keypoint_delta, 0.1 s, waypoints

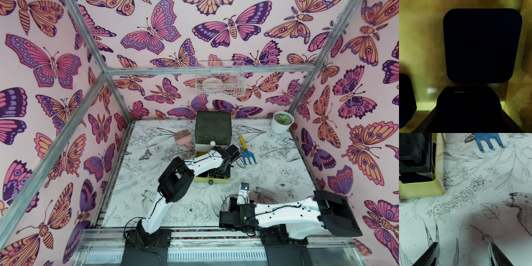R 177 813 250, 10 70 71, 99 1 -15, 57. L 96 865 404, 3 99 14, 100 -2 -9, 58. Camera 898, -1 78 63, 100 2 0

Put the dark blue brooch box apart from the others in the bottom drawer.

R501500500503500499494500502 L497510496507502496488500498
